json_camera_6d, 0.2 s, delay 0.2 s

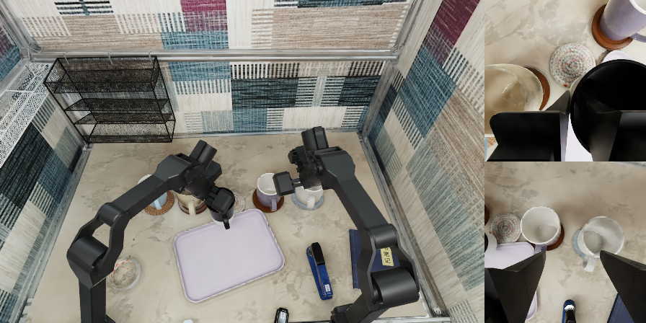R 171 61 859, -11 22 97, 96 -22 16, 70. L -93 112 909, 28 39 88, 81 39 -43, 7. Camera 883, -2 -63 -78
{"right": {"position": [0.171, 0.061, 0.859], "rotation": [-0.248, -0.951, 0.185, 0.962, -0.220, 0.159], "gripper": 0.070}, "left": {"position": [-0.093, 0.112, 0.909], "rotation": [0.513, -0.833, 0.208, 0.813, 0.393, -0.430], "gripper": 0.007}}

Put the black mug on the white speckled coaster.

{"right": {"position": [0.189, 0.079, 0.842], "rotation": [-0.164, -0.974, 0.157, 0.984, -0.150, 0.099], "gripper": 0.070}, "left": {"position": [-0.085, 0.087, 0.927], "rotation": [0.506, -0.838, 0.203, 0.818, 0.392, -0.421], "gripper": 0.000}}
